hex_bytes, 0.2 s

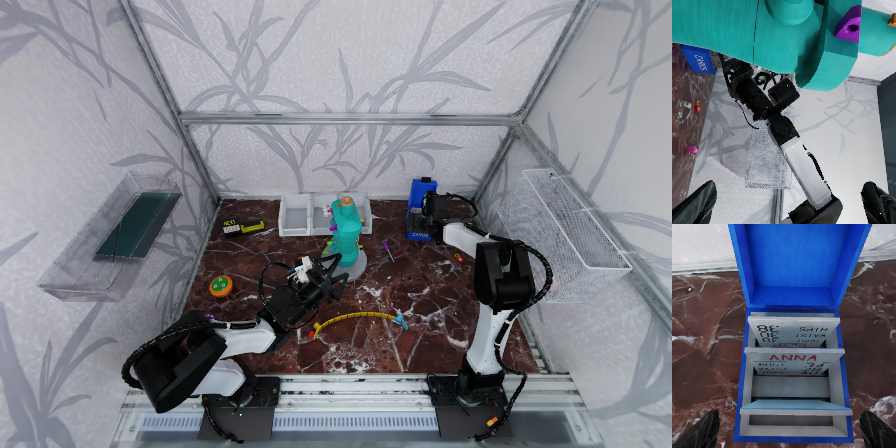R 333 789 655, 7 71 70, 99 0 -10, 88. L 20 657 383, 73 -10 68, -22 -97 9, 88. Camera 887, 1 77 63, 100 -1 0

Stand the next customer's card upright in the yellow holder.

80A7FC85880080080003D80080080080080080004F
